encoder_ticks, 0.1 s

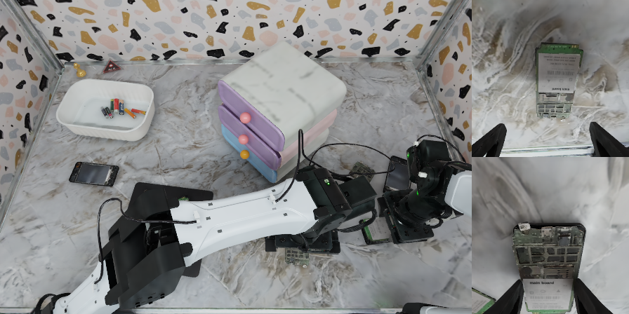R joints -8 86 42 -46 0 74, 218 -333 23, 1 1 -100, -99 -15 -1, 50. L joints -68 134 116 -71 1 -66, 170 -117 53, 0 -2 -100, -3 -100 2, 89. Camera 7 -5 697, 50 3 -87, 3 -100 -2
1958,3032,2525,1529,2043,2888,50,1269,3575,3364,1238,2055,1295,89

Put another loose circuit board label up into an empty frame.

1960,3031,2523,1530,2044,2888,39,1284,3638,3420,1254,2047,1340,89
